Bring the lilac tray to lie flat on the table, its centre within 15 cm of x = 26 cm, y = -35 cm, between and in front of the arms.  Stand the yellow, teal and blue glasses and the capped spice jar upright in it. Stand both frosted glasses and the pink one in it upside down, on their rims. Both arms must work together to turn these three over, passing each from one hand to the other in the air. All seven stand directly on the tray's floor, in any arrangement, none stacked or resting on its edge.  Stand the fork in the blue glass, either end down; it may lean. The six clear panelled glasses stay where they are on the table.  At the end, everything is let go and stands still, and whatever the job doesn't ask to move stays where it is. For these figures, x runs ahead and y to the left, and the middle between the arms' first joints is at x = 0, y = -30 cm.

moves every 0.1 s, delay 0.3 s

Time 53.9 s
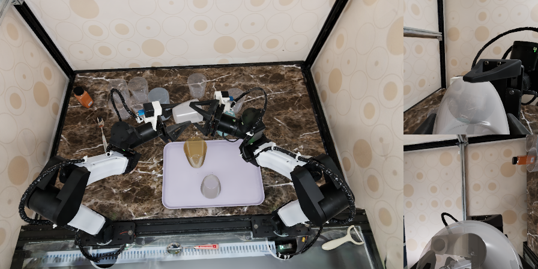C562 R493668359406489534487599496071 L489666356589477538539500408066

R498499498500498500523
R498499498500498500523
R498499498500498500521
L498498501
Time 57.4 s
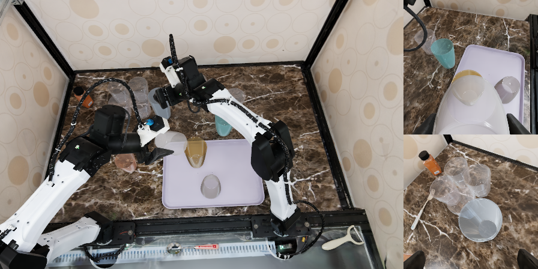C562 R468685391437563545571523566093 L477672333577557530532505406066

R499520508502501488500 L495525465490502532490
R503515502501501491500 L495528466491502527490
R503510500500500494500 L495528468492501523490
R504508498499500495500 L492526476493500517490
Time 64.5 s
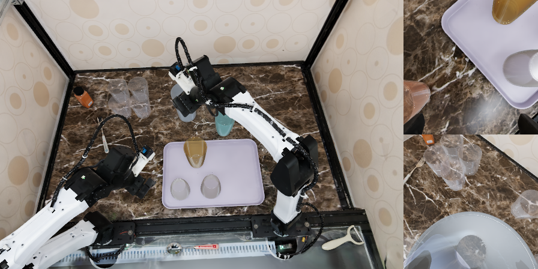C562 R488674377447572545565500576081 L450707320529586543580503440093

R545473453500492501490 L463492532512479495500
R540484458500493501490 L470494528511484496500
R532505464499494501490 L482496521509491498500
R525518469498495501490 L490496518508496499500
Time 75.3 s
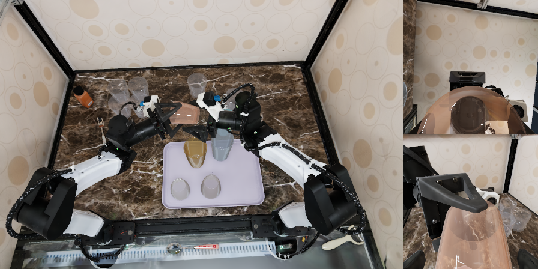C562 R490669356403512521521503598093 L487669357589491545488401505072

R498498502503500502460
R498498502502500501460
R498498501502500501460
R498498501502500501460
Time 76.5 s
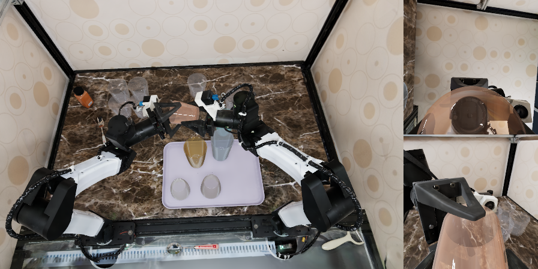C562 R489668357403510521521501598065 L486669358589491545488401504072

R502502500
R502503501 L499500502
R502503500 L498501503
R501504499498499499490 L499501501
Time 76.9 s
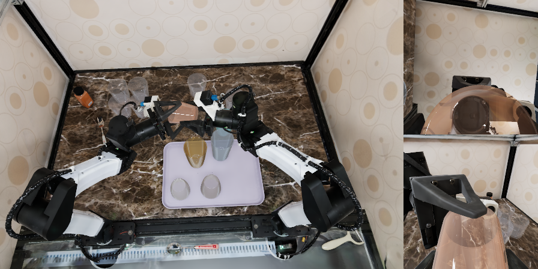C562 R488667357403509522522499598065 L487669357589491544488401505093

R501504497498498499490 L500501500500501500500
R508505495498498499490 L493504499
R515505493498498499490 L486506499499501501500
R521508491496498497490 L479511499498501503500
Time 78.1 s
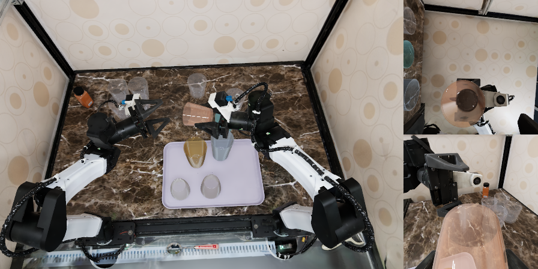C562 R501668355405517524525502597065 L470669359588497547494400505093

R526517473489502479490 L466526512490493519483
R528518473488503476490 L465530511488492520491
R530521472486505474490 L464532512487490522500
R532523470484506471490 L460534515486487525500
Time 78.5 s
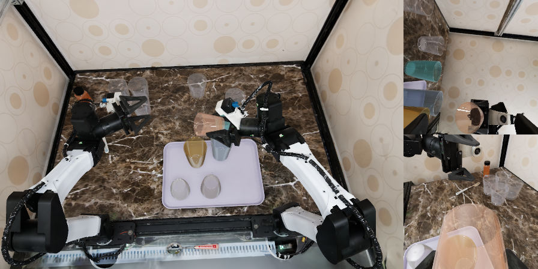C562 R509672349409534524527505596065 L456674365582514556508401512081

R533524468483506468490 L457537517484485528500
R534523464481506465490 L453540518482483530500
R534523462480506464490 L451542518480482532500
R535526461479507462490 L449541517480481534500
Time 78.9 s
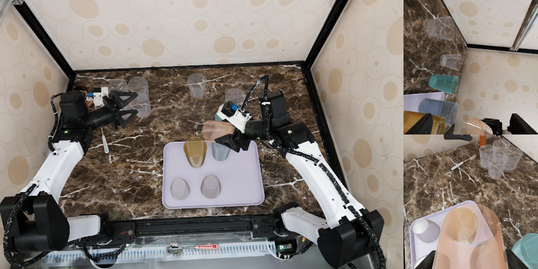C562 R517675345422557526535506594065 L445675371571531563525405519076

R537529460478508461490 L449540515479481535500
R538530459478508461490 L448539513479480536500
R539528459480508463490 L448538511479480536500
R539529458482507467490 L448537510479480536500
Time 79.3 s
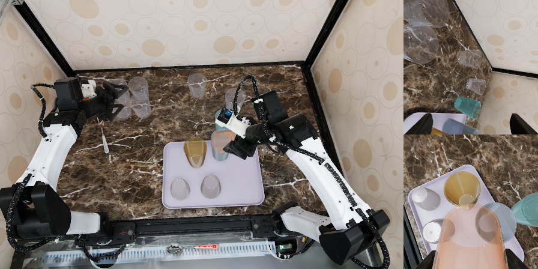C562 R524678337445581521541504591065 L433678379548554569544417535076

R539529458484506470490 L450536510479481536500
R537530460486505475490 L448534511479482536500
R536533460486504479490 L446533511479482536500
R531528466488503484490 L443532512480483534500
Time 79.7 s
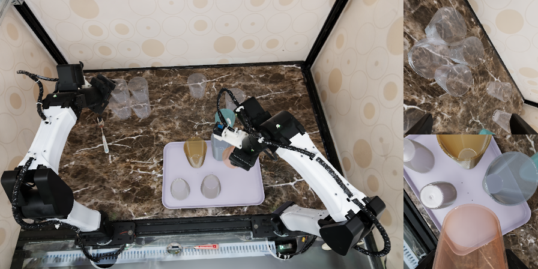C562 R531685329475596512546501589065 L419682387515573567557438555076

R524520473491502488490 L443532513480483534500
R517511480493501491490 L441534515481485531500
R514507483494500493490 L439534517481486529500
R512505484494500494490 L440535515483488524500
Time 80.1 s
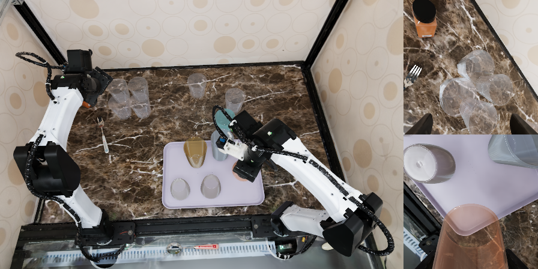C562 R538694322492600505550500587065 L406686396482580557560463571076

R512505484494500495490 L439534513484489521500
R512505484494500495490 L445532506485490517500
R512504484494500495490 L454530503487492514500
R510503486494499496490 L467528496487495511500
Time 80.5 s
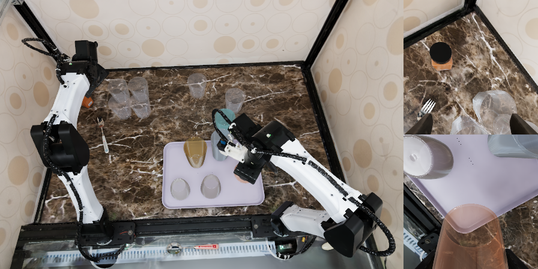C562 R539695321494600505550498586065 L393693408459578547557482580076

R508501489495499497490 L476528492487496509500
R505501492496499498490 L482523489488497507500
R503501495 L485520487489497506500
R501501498 L487518485489498505500
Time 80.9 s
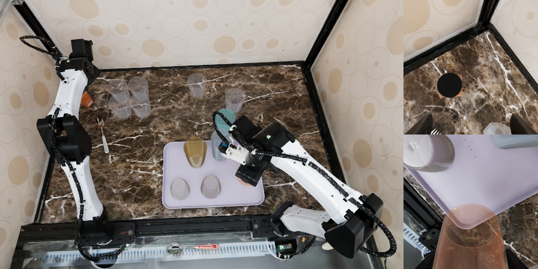C562 R540696319497600502551500586065 L382698413449576541552490585076

L487517485489498505500
L488517485489498505500
L488517485489498505500
L489516487490498504500
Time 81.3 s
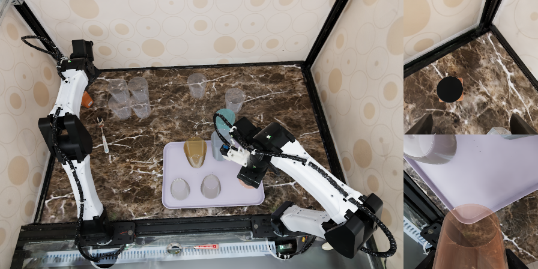C562 R542696317499600500550501586065 L381699414448575540552491585076

L493513490493498503500
L497508494496499501500
L500501497
hold
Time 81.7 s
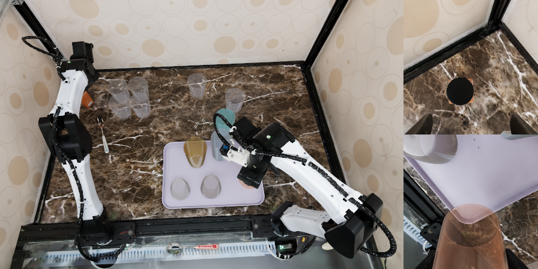C562 R542696317499600500550501587065 L378702411445576534551499586076

hold
hold
R497504504502501500490 L500502503502500500500
R495509507503501501490 L498505507503501500500
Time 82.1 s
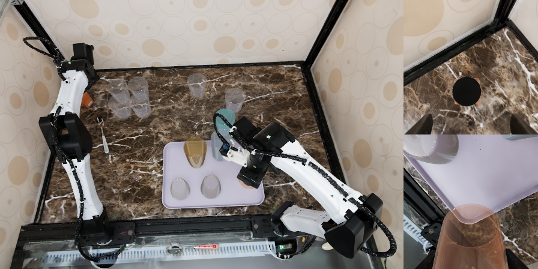C562 R542696317498600499549501587065 L378703410444576532551501586076

R495520508503501501490 L495513508503501500500
R496527508503501501490 L491519509503501500500
R496536508503501500490 L487528508
R496540508504501500490 L486534508
R496543508504501500490 L488536510502500499500
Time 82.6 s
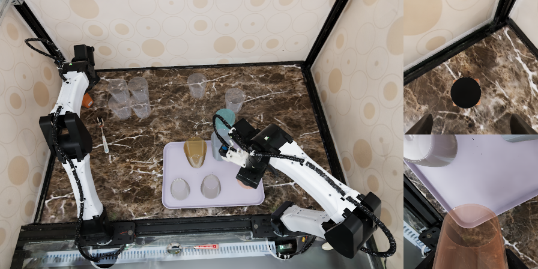C562 R541700318498600499549501587065 L377706410444576532551502586076

R497543508503501500490 L491536512
R497539508503501499490 L494532513
R497535508503501499490 L496528510501501498500
R498528508503501499490 L497520509
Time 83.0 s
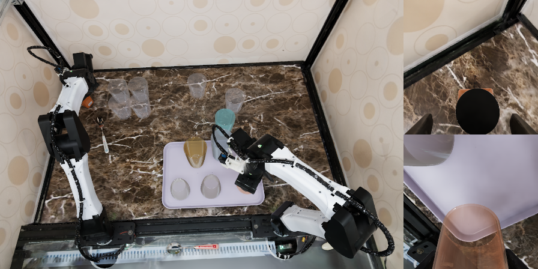C562 R542714317499600498549502587065 L372715410443576530550503587076

R499523507503501498490 L498516508
R500517505502501498490 L500509508502501498500
R501513504 L501504508503502498500
R501508503 L502504507503502498500
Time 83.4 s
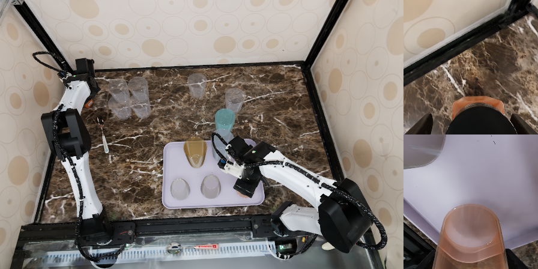C562 R542725316501600497549502587065 L370723411442576529549505587076

R501505503 L502504507503501498500
R502505503 L502505505502501498500
R501504503 L502505504
R501504503501501498530 L502505504501501498460
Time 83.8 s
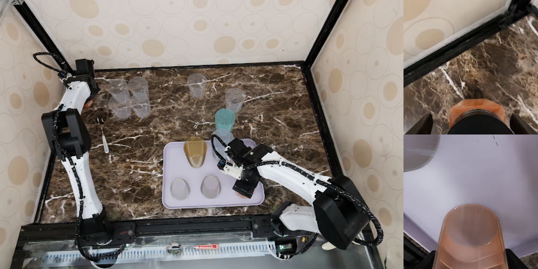C562 R542728317501600497549502587065 L370723412442576530550504587076

R501504503501501498530 L502506502501501498460
R502504503501501498526 L502505501500501498460
R502502501 L501504500500500499460
L501504499499500499461
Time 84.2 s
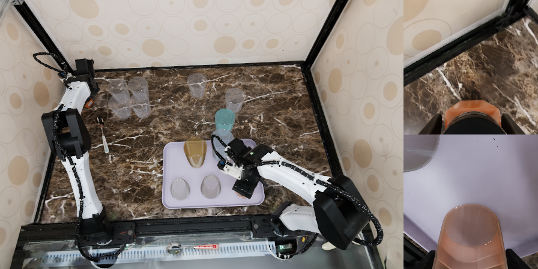C562 R542728317501600497549502587080 L370723413443576531550502587049

R501499498 L501504499499500499461
R501499498 L501504499
R503499496498500499500 L501504499
R505499494498500498500 L501504499
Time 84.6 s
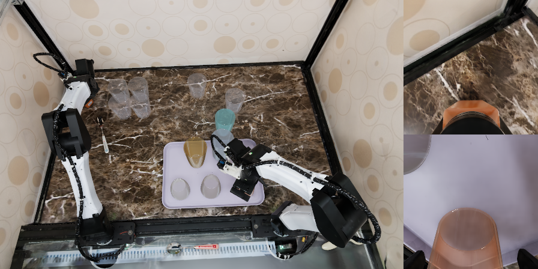C562 R542729318502600499550500587093 L370724413443576532550502586040

R506492492497500498500 L502505497498500499490
R507486491496500497500 L502506495497500499490
R506471492497500498500 L502498494496501499490
R502457497499501499500 L502491492495501498490
R498444503501504501500 L503477493495502498490
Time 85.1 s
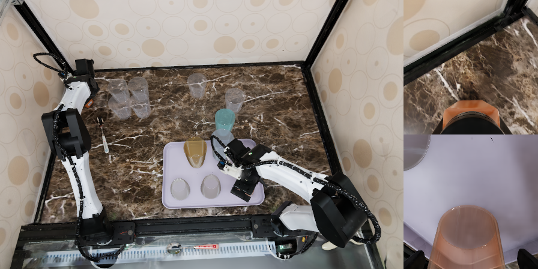C562 R543729317504600497550501586093 L370724413443576532550502586040

R498440504501506501500 L503464494496503499490
R497441511501510501500 L504447497498506501490
R497443517502514501500 L503431500501508503490
R494451530503521502500 L506416500505511504490
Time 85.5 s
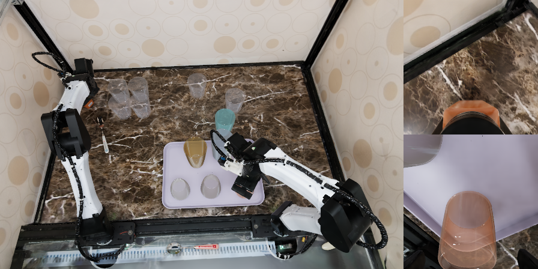C562 R542717318503600498552500586093 L371723412446579530551503586040

R493459540503526502500 L509404499508514504490
R492469549503531502500 L518397493510517504490
R490475554505535503500 L525387492513520504490
R490481555506537504500 L536390486514525505490
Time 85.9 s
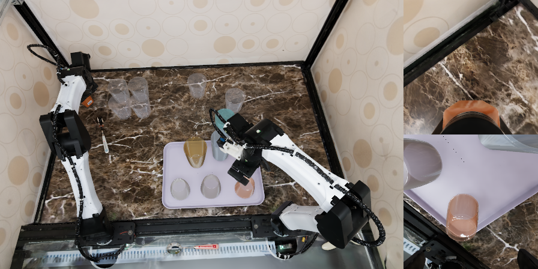C562 R538700325500600502563498578093 L373717411451582529558507581040

R489485556506538504500 L545403477513528504490
R489489559507537505500 L555425472510533504490
R488492562507535505500 L559437474511537503490
R487496563507531505500 L558446475512539503490
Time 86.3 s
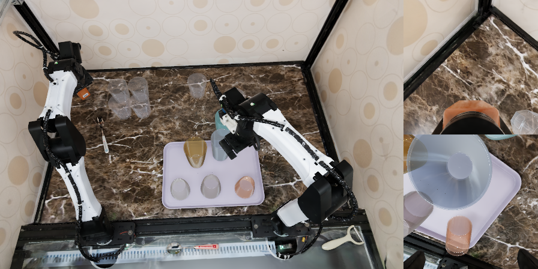C562 R534693342499600506585497553093 L379697406458582540572504569040

R486498566508527505500 L557449475513541503490
R487503561508521504500 L557450475514543502490
R489507555508517504500 L558452476515544502490
R493512542506513503500 L558455475515545501490
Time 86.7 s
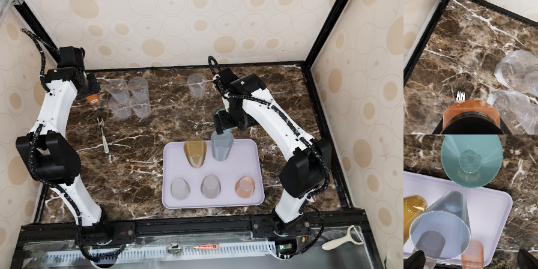C562 R529693360499599510597498523093 L396690395476584549591502541040

R496515533506510503500 L558457474515545501490
R499513523505507502500 L558459473515545500490
R500510516504505501500 L559461470514545500490
R502507511503503501500 L560463466513544499490
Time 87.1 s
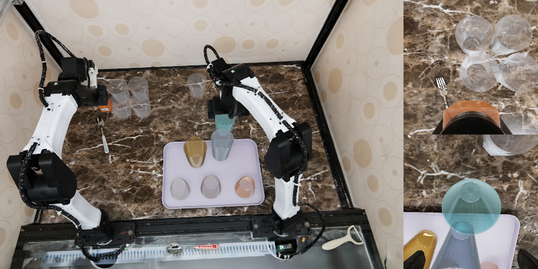C562 R525699373500599513600499507093 L411688385500584554600499501040

R502505509502502500500 L562465462512543499490
R502503508 L564466460512541498490
R502501508 L567466458512539498490
R502501508 L569468456511535497490
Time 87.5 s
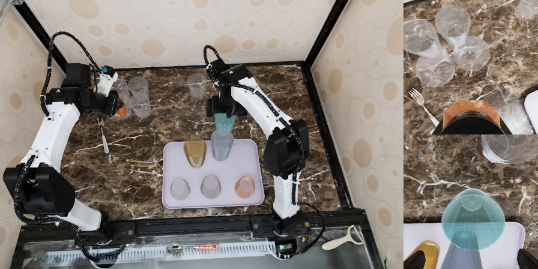C562 R524702376500599515600500503093 L427685377524582552592497461040

R502501508 L570469454511531497490
R502501507 L568472454510526496490
R501500505 L564474456510522495490
R500499503 L553477463510517495490
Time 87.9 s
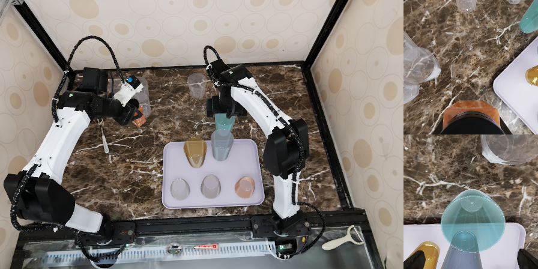C562 R524702376500599515600500503093 L448684367542581541572497431040

R499498501 L544480470510513494490
R499498501 L530481482510507494490
L520482490510504494490
R500498501 L511477498510501494490
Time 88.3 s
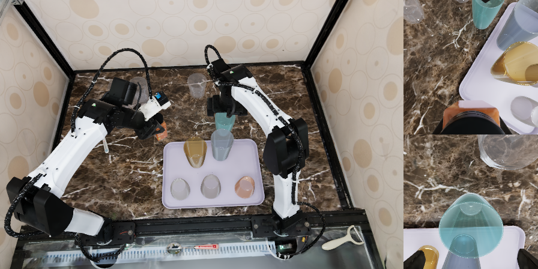C562 R525703378500599516600500502093 L467685354551581528553497415040

R499498501 L507473502511500494490
L506470503511500494490
L506471503511500494490
L505471502511500494490
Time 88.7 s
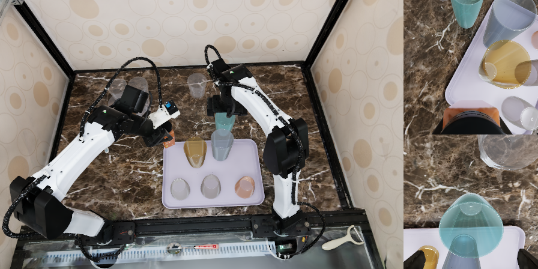C562 R525703378500599516600500502093 L473688350553581524548495413040

L505471502511500494490
L504474501509500495490
L503483501506500497490
L502493502503500499490
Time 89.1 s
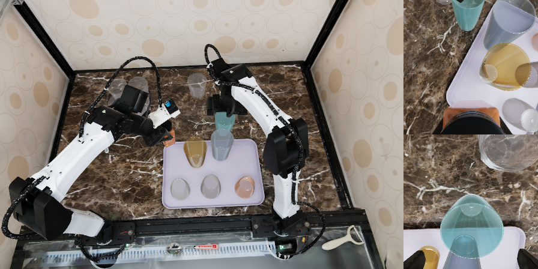C562 R524702378500599517600500502093 L473686350554580527548497413040

L501498503
L501498503
L501499502
L501499502
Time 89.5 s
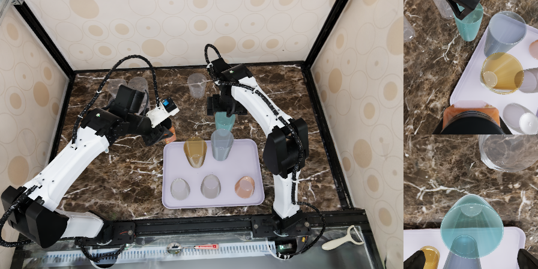C562 R524702378500599517600500502093 L474681350556576532548501412040

L501499502
L501499502
L501499501
hold
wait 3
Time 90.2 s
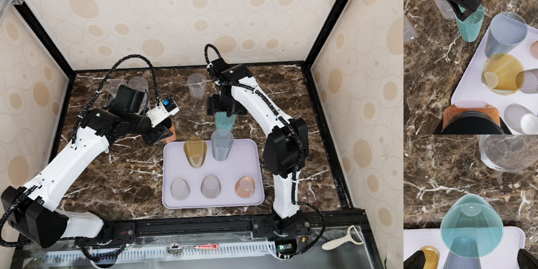C562 R524702378500599517600500502093 L474681350556576532548502412040

hold
hold
hold
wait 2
R499504503502500501500 L502503503502500499490
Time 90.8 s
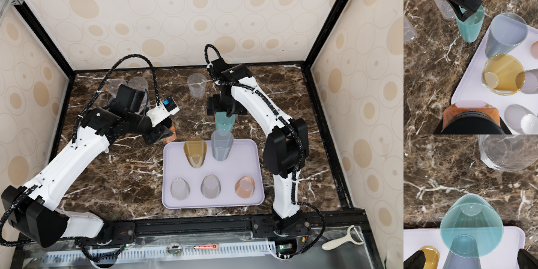C562 R524702378500599517600500502093 L474681350556576532548502412040

R497508507503500502500 L503506506503500498490
R497517508503500502500 L504517506504500498490
R499526507 L503530504502500498490
R500533505 L501544501
R501535505501500501500 L501547500
R501531505 L502548501502500498490
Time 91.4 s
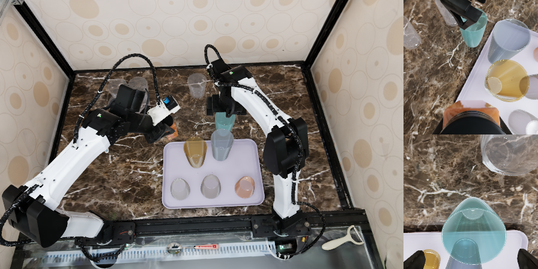C562 R524704379499598518600501502093 L475682352558574535548504412040

R500527505501500500500 L502549502502500497490
R500521505 L502551502502500497490
R500517503 L502551501501501498490
R501513501 L502547500
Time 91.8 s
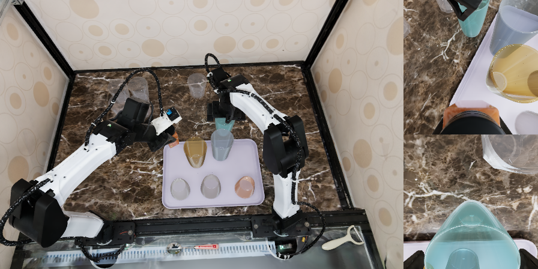C562 R524714379500599517600500502093 L475697352557574534548503412040

R502509500 L501542499500501498490
R502506501 L501534498
R502506500 L500528497500501498490
R502506499 L499522496
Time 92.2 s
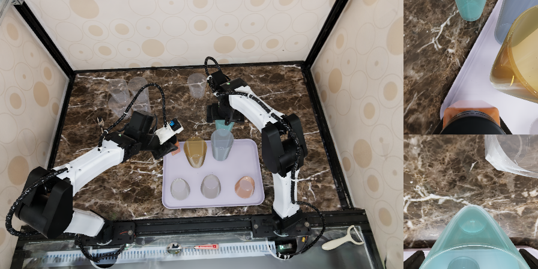C562 R524717380499598518600500502093 L475713351557575533548503412040

R503506499 L498519494498501499490
R503505499499500500460 L498514493
R502502500499500500460 L498511493
R501500501500500500460 L497509492
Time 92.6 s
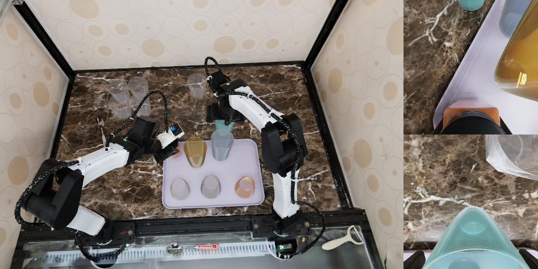C562 R524718380499598518600501502093 L475721352557575534548503412040

R500500501500500500460 L497509491
R500500500500500500460 L496509491497501499490
R501501498499500499490 L496509491497501500490
R502501496498500499490 L497508491
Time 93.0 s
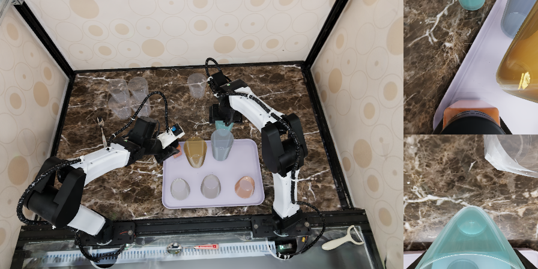C562 R524719380499598518600501501077 L475721353557574535548504412040

R504494493497500498490 L499504494498501499529
R505487491495499498490 L498504495498500500529
R504471491496497498490 L497505493497500501526
R503456494498495499490 L496506493496500502500
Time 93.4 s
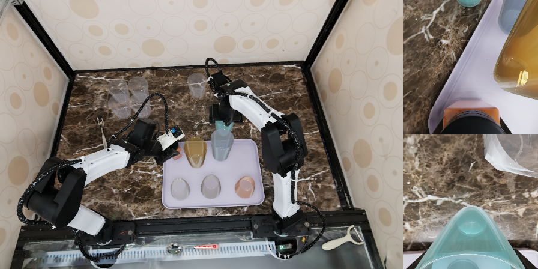C562 R524719380499598518600501501077 L475723351558574533547502412040

R508446496500491500490 L492501491496500503500
R516444494499487500490 L489496488495500504500
R532443487499482500490 L485482487496499504500
R542440483499478501490 L482467490498499502500
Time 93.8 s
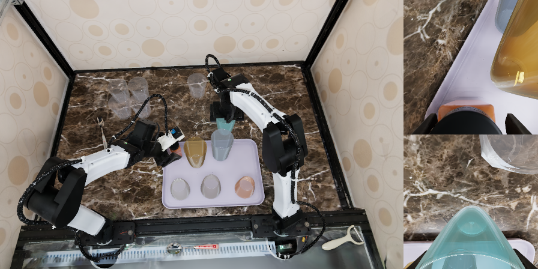C562 R525712379500599515600499504077 L476723350559574532547501412067

R543438472500474501490 L481457493
R539435465502470502490 L482455496500498501500
R521437449502468503490 L476460498500495501500
R508441437502468503490 L469466498500491502500
